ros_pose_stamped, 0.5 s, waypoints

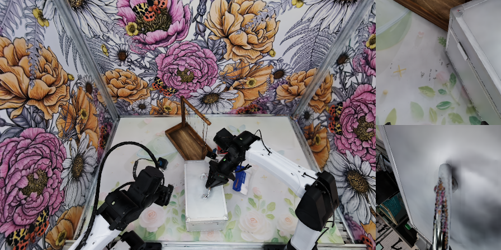R 204 16 201, -41 58 -70, 2 -76 -64, 9. L 199 193 217, 59 -24 -77, -38 -93 0, 70. Camera -71 75 892, 64 3 -77, 2 -100 -3
right_pose: {position: {x: 0.2045, y: 0.0158, z: 0.2009}, orientation: {x: -0.920, y: -0.080, z: 0.192, w: 0.333}}
right_gripper: {position: 0.0087}
left_pose: {position: {x: 0.1985, y: 0.1927, z: 0.2167}, orientation: {x: 0.924, y: -0.180, z: 0.330, w: 0.064}}
left_gripper: {position: 0.0695}

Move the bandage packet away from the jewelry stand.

right_pose: {position: {x: 0.1874, y: 0.0024, z: 0.1762}, orientation: {x: -0.915, y: -0.061, z: 0.223, w: 0.330}}
right_gripper: {position: 0.0000}
left_pose: {position: {x: 0.1985, y: 0.1928, z: 0.2165}, orientation: {x: 0.924, y: -0.180, z: 0.331, w: 0.064}}
left_gripper: {position: 0.0696}
